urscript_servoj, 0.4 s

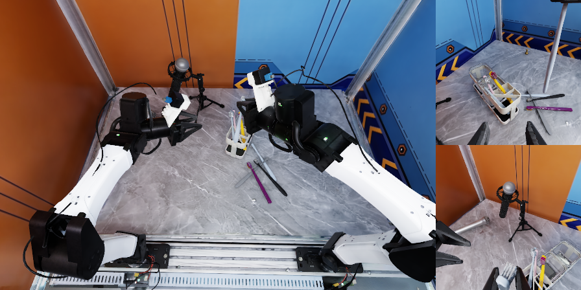R joints 43 80 83 -23 6 9, 333 -15 372, 75 55 -36, 56 -82 -11, 14. L joints -8 75 59 -12 53 22, 338 123 283, 42 -86 -29, -90 -44 2, 34. Camera -98 44 849, 53 1 -85, 2 -100 0
servoj([0.7589, 1.3916, 1.4404, -0.4098, 0.1065, 0.1616]) # right
rq_move(215) # right
servoj([-0.1368, 1.3155, 1.0284, -0.2166, 0.9245, 0.3896]) # left
rq_move(160) # left

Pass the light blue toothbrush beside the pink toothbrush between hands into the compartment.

servoj([0.7420, 1.7199, 1.7490, -0.5135, 0.2481, 0.0939]) # right
rq_move(255) # right
servoj([-0.1391, 1.3200, 1.0499, -0.2028, 0.9264, 0.3699]) # left
rq_move(159) # left
